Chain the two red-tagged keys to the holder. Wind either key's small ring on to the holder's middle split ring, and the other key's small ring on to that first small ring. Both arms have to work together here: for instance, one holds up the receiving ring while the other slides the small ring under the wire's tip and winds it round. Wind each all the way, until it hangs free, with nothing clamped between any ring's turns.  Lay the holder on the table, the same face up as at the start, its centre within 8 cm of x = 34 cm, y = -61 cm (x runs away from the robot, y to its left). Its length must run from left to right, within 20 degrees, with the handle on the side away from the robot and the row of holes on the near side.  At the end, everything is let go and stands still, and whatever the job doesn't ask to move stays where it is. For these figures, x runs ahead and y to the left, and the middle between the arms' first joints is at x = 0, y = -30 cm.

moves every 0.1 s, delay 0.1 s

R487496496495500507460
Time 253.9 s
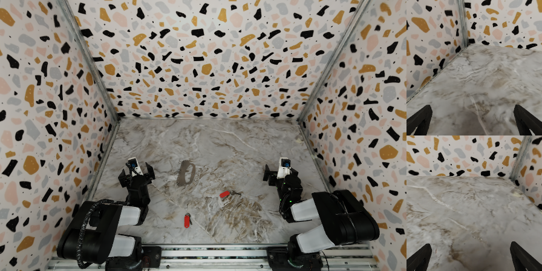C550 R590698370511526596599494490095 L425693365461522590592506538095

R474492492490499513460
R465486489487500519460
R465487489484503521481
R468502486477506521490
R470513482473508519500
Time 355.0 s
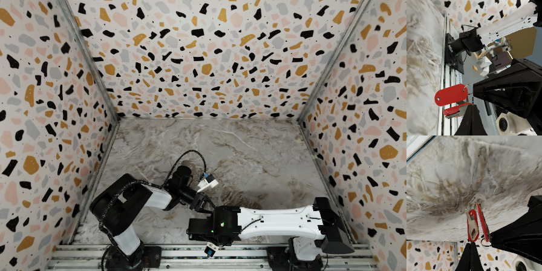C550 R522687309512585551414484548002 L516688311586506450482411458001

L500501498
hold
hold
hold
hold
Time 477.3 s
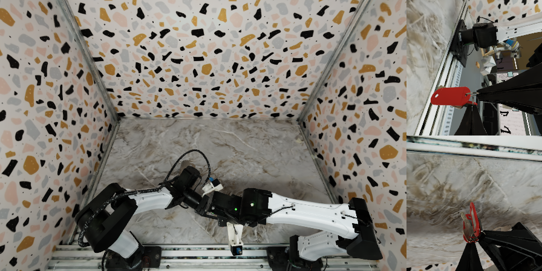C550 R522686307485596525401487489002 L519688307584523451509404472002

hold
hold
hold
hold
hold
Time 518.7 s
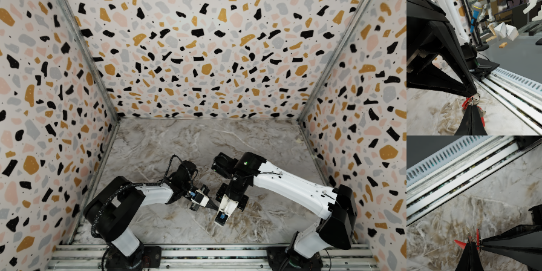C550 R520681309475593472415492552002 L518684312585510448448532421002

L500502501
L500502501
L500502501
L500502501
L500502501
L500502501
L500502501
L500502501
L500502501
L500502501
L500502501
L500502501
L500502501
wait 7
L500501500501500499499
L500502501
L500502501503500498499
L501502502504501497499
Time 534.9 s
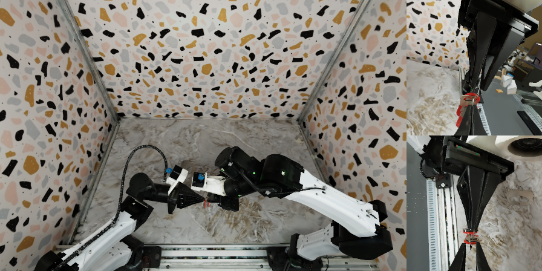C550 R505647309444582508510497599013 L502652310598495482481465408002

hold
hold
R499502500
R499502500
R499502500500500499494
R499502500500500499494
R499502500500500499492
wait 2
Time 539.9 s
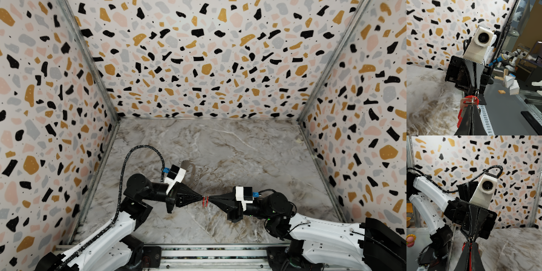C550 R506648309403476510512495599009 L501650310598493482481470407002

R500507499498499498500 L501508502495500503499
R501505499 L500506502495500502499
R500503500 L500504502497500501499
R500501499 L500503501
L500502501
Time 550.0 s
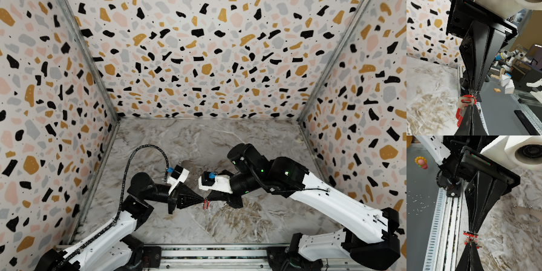C550 R506649310425565496496502600002 L502653310598496481480460410002

R497482499500503530499 L499481501505502498499
R497481500500503530499 L499480501505502497499
R496481500500502530499 L499480502506502497499
R496481501501502530499 L499480503506501497499
R496479501502502531500 L498477503507501496499
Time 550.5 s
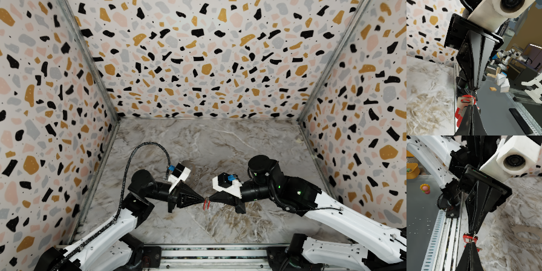C550 R507648309408539500500501600002 L502652310597497476477458412002

R496478501503502532500 L499476503507500496499
R497478501503502532500 L499476503507500496499
R497479501503501531500 L500476503507501496499
R498481500503501530500 L500477503507501496499
R499481500503501530500 L501477503507501496499
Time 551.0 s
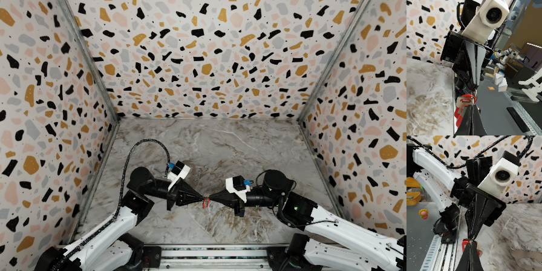C550 R506645309400508504503498600002 L501649310596496474475459413002

R501482500503502530500 L500478502507500496499
R502482500503502531500 L499478502507501496499
R503482499503503531500 L499479501506501496499
R504482499503503531500 L500479501506501497499
R505484498502502523500 L501481501506501497499
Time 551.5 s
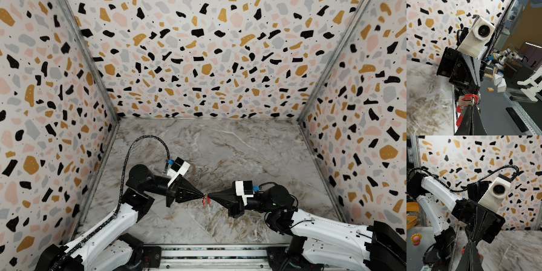C550 R505642310404471505507493600002 L501646311596496473473460412002

R506486497500501515500 L502483501505500497499
R505493498498501507500 L502488500504500497499
R503497499497501503500 L502491500503500498499
R503498499498501502500 L502492501502499498499
R503499500 L502493501
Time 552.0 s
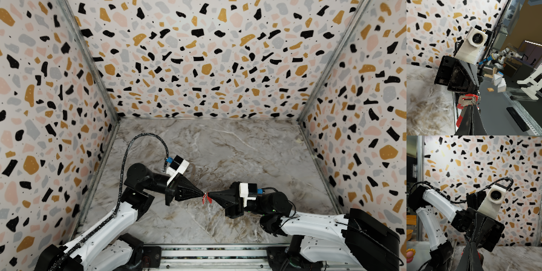C550 R506640310408461504508493599002 L501643311596495472472463411002

R502500500 L501494502
L501494502
L500495502
L500496501
R500503499 L500497501
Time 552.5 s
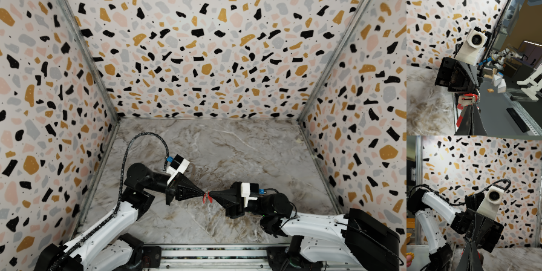C550 R506639310409459506509494599001 L501642311596495472472463411002

R500503499 L500498501
R499503499 L500498501
R499503499
R499503499
R499504499
R499503499
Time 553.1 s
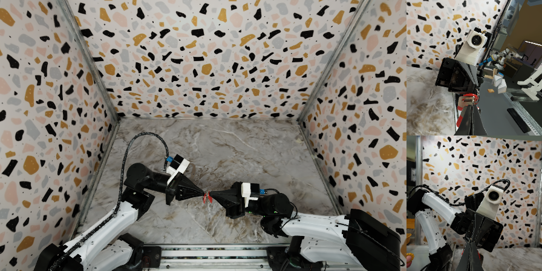C550 R507639310409459506510494599001 L502642311596494472472464411002

R498503499
R499503500
R499503500
R499503500
R499503500
R499503500
R499503500
R499503500
R499503500
R499503500
R499501501
R500499501
R500500501499500499514
R500500501499499499514
R500500501500499500511
R501495502 L500504498
R504483502502501506500 L499510496497503503499
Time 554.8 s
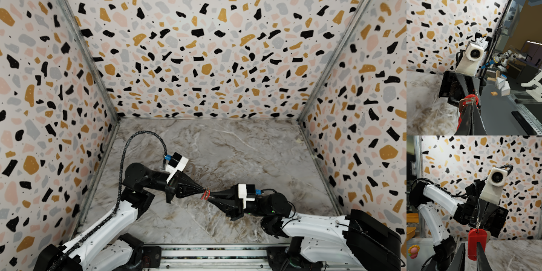C550 R505644309406466505506497600014 L502639312596493474473468409001

R506477501504502508500 L499511495496503503499
R506477500504502508500 L499511496496503503499
R506477500504502508500 L499511495496503503499
R511481500504502508500 L499511496496503503499
R515488500503502506500 L499509497497502503499
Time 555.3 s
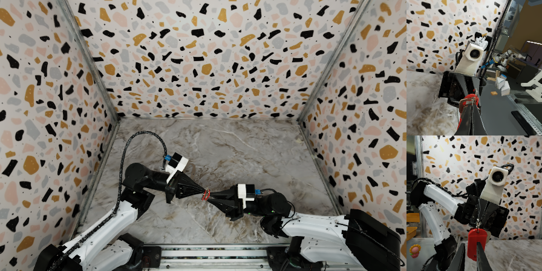C550 R506642309407465504506496600014 L502640312596493474473467409001

R513495501501502496500 L500505498498502502499
R509500501499502486500 L500503499
R503507500497501476500
R496514503496501470500
R490525506494501464500
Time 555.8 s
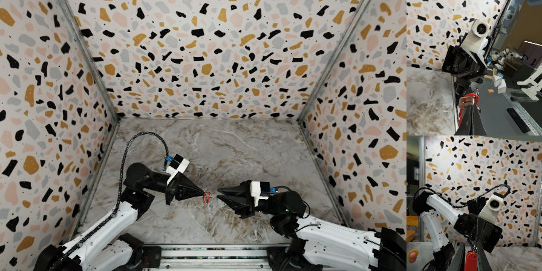C550 R512630307406466505509490599014 L501641311596495472472464411001

R488536507492501461500
R490539506491501460500
R494537504492501461500
R497534501493501462500
R497532501494501463500
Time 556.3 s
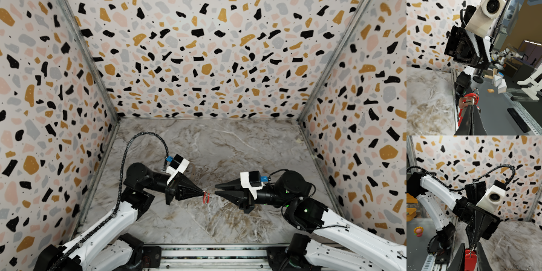C550 R510630309400497508508492599014 L501642311596495472472464411001

R498534501494501462500
R499533499494501463500
R501531498495501464500
R503529497496501464500
R504527497496501464500
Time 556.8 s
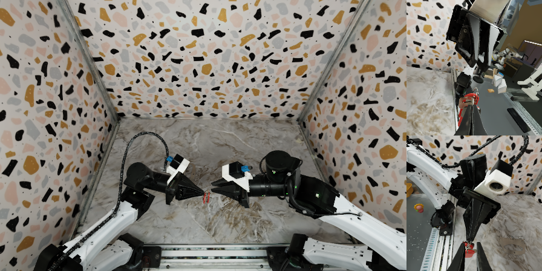C550 R507630311406533510509494599014 L502642311596495472472464411002

R505526497496501465500
R506527497496501465500
R508527496496501465500
R508526495496500465500
R510525495496500465500
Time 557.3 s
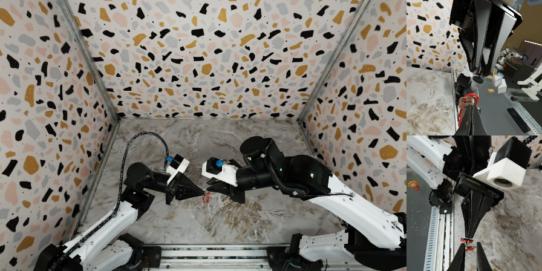C550 R504631311423563511509494599014 L502642311596495472472464411002

R513524495496500472500
R516524494497499479500
R517523493497499485500
R512516493498498490500
R507512494498497493500
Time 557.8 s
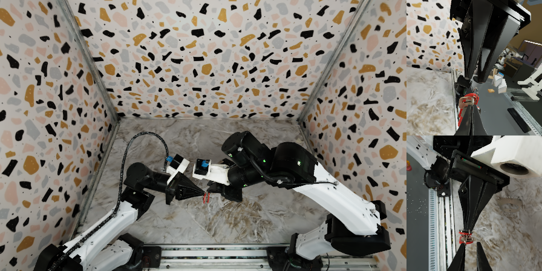C550 R506634311439579511510495599014 L502642311596495472472465411002

R505510494499497494500
R503508495499497496500
R501506497499498497500
R500504499
R499503500
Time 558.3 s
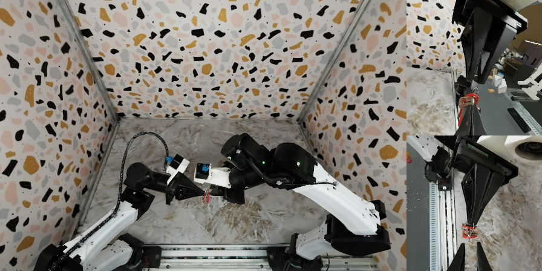C550 R507636310442581509508495600014 L502642311596495472472465411002

hold
hold
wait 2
R499506499500503498500 L500508500
R499513498500506495500 L500515501
R500520498500509492500 L500522500
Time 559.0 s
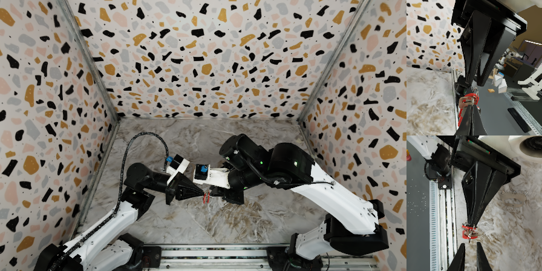C550 R507637310443582508507495600014 L502643311596495472472465411002

R501525500499511490500 L500521500
R501522503500511492500 L500512499
R502520504500510492500 L499508499503500498499
R502518504500510493500 L499507499503500498499
R502517504500509493500 L499509499
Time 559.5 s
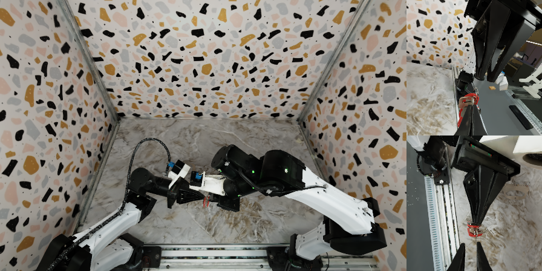C550 R506643308451586512515494599014 L502651311596495472472464411002

R502518503500508493500 L500508499
R503516503500507494500 L500503499
R504512502500505495500
R504509502500504496500
R502510503500504497500
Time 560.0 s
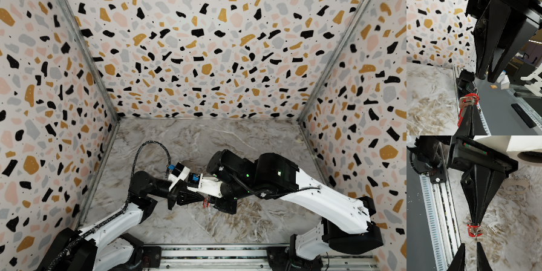C550 R506645308454588514519494598014 L502653311596494472471466411002

R501512503500503497500
R500514503500503497500
R498513503501503498500
R497509503
R498506503
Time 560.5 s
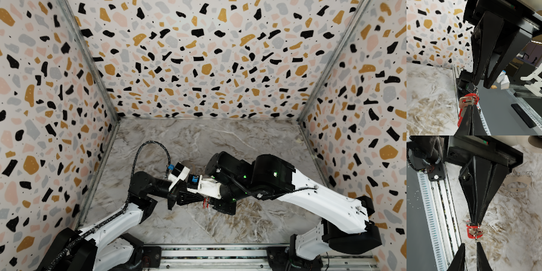C550 R506648308457589514519494598014 L502653311596494472471465411002

R499504504
R499504503
R500504503
R500504503
R500503503
